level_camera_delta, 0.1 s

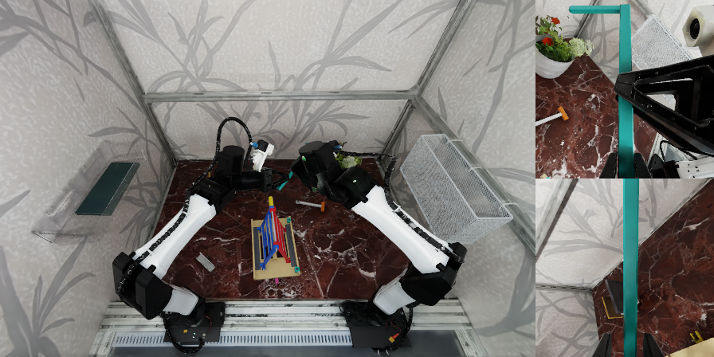R 91 509 474, -24 52 82, 65 72 -26, 23. L 43 525 437, 91 28 31, 42 -63 -66, 11. Camera 888, -1 77 64, 100 1 0

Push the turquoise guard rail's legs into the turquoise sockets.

R500500500500500500492 L500500500500500500489
